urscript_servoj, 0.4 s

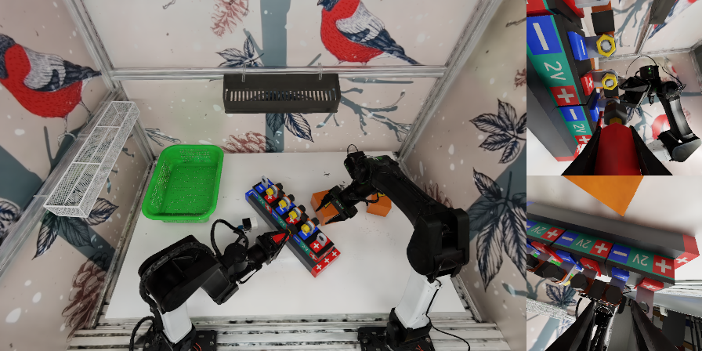R joints 12 107 93 -75 -40 58, 325 -128 159, -13 63 -77, -75 -57 -34, 41. L joints -45 101 18 84 9 -84, 265 1 144, 59 -81 0, -8 -5 100, 32. Camera -111 72 887, 64 -1 -77, -2 -100 0
servoj([0.2178, 1.8762, 1.6269, -1.3021, -0.7028, 1.0079]) # right
rq_move(138) # right
servoj([-0.7786, 1.7598, 0.3166, 1.4648, 0.1593, -1.4602]) # left
rq_move(166) # left

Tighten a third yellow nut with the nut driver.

servoj([0.2169, 1.8762, 1.6269, -1.3021, -0.7028, 1.0079]) # right
rq_move(136) # right
servoj([-0.8592, 1.7433, 0.2848, 1.4557, 0.0604, -1.4815]) # left
rq_move(255) # left
